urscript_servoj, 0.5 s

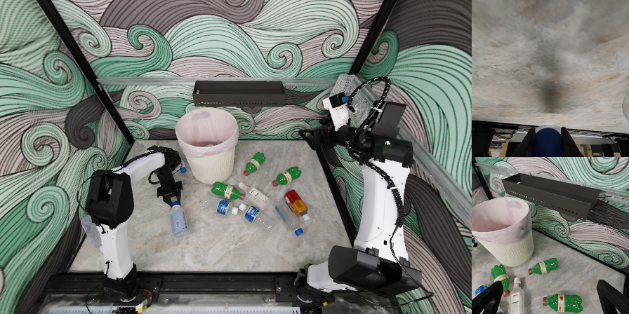R joints -20 88 106 -52 -50 -26, 392 -308 418, 77 53 -35, 57 -82 0, 94. L joints -11 121 94 -86 14 -31, 294 197 66, -42 -16 -89, 36 -93 -1, 29. Camera -59 -63 801, 65 0 -76, 0 -100 0
servoj([-0.3418, 1.5303, 1.8517, -0.9078, -0.8663, -0.4535]) # right
rq_move(0) # right
servoj([-0.1973, 2.1203, 1.6472, -1.5030, 0.2480, -0.5394]) # left
rq_move(177) # left

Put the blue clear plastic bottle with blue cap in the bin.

servoj([-0.1919, 2.0757, 1.6670, -1.5089, 0.2539, -0.5389]) # left
rq_move(188) # left
